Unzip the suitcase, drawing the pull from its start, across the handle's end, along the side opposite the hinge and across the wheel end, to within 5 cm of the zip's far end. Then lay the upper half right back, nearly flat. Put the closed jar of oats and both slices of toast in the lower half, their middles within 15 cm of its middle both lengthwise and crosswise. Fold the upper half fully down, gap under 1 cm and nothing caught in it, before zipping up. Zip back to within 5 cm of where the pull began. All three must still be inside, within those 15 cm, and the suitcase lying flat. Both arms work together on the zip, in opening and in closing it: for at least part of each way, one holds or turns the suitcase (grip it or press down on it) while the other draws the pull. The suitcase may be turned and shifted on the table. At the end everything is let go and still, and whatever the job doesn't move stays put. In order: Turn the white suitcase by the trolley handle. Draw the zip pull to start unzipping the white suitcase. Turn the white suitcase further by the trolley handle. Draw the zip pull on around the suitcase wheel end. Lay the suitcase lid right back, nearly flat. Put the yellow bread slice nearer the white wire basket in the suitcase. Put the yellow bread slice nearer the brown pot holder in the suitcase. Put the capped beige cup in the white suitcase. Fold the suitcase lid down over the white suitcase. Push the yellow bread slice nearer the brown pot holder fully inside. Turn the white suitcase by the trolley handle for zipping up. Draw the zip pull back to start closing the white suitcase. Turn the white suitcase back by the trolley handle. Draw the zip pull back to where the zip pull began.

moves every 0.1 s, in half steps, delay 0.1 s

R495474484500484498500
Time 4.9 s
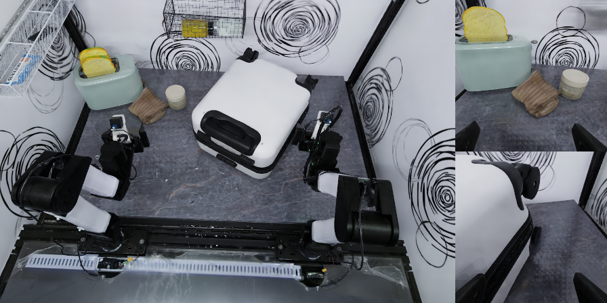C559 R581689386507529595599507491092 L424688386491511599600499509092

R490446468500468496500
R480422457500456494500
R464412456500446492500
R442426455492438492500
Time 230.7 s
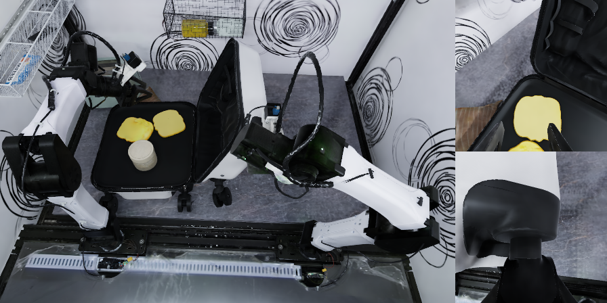C559 R527643331488579560599510506043 L446659399570557544553499415044

R363430533537500558500
R382420536537500560500
R376424536537500560500
R376422536537500562500
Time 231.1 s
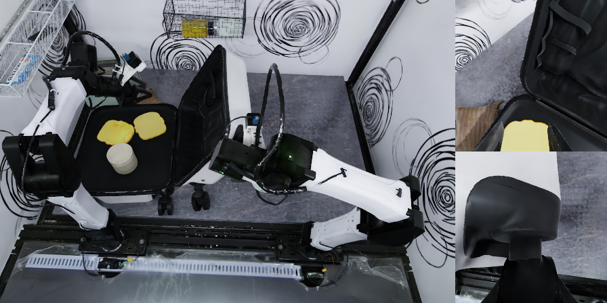C559 R518649329488580559599509508043 L446659399570557544553499415044

R392410539537502562500
R384422538539502558500
R373430534539502556500
R369436534539502556500
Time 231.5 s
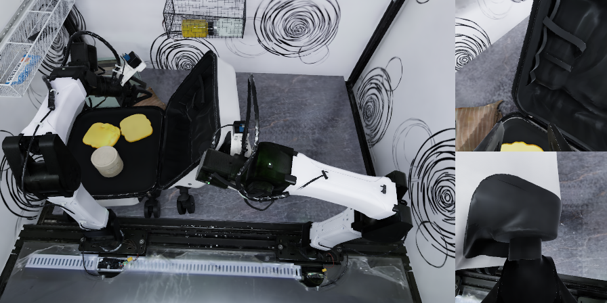C559 R511654327488579560599508509043 L446659399570557544553499415044

R363448535539500552500
R361452533538500550500
R365446532538498548500
R367450532538498548500
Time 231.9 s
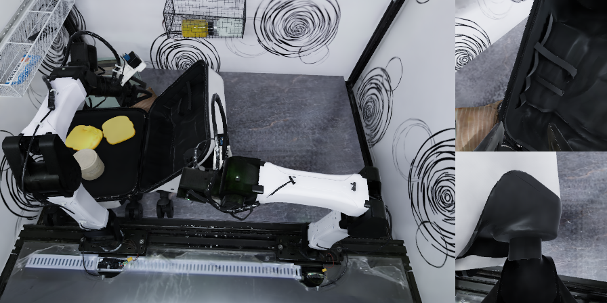C559 R503664325492579560599502511043 L446659399570557544553499415044

R371454532540496546500
R381448534540496546500
R381452532538494546500
R377454532538492550500
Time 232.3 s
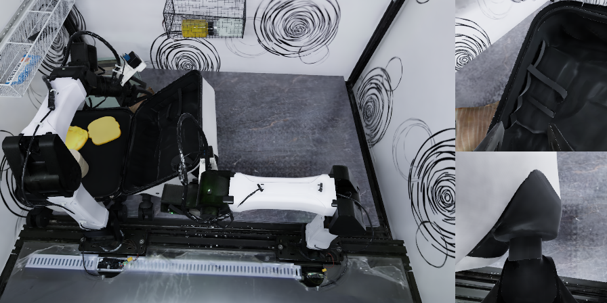C559 R496674324496579561599497510043 L446659399570557544553499415044

R383458532538492546500
R383468532536490540500
R377476530532488537500
R369484528528486537500
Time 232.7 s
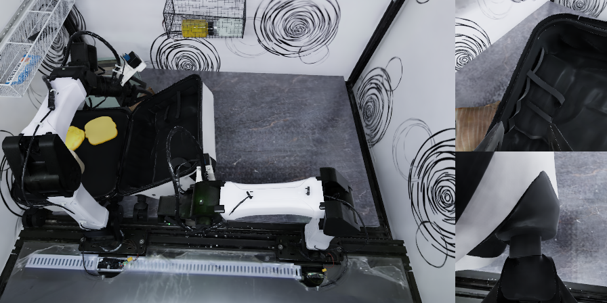C559 R495678323499574567599493510043 L446659399570557544553499415044

R365490528524484537500
R363496527522482535500
R361498529520480533500 L527498513500508502500
R359502529518480533500 L555496527498516504500
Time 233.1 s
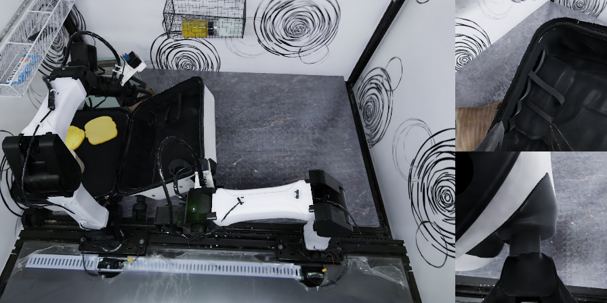C559 R496680323504570571599487507042 L446659399570557543553499415044

R357498529516478535500 L549492526498514504500
R500500500500500500500 L500500500500500500500
R500500500500500500500 L500500500500500500500
R496486502 L498496500
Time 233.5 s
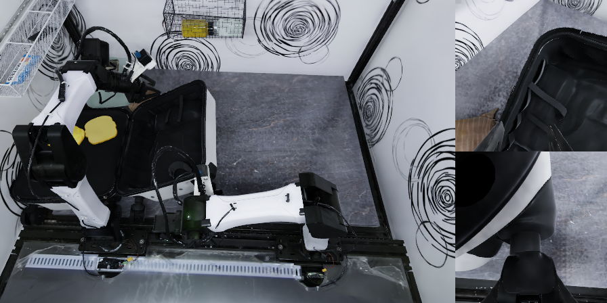C559 R496683321506568573599486506042 L451662402571558539549497413044

R494480506 L512480505506504500500
R496474510 L508486504504502500500
R496474510 L502496500502500500500
R496474510 L498502500500500500500
R496474510
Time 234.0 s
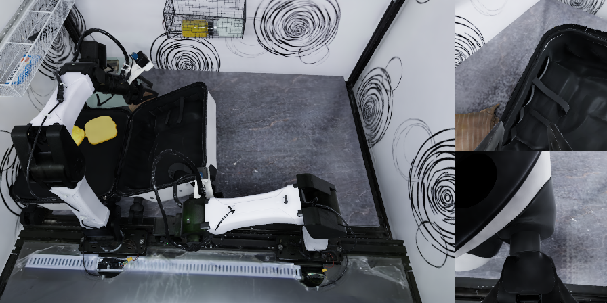C559 R495684320505568573599487505042 L450663402571559539550497414044

R496474510
R496474510
R496476510
R496478508
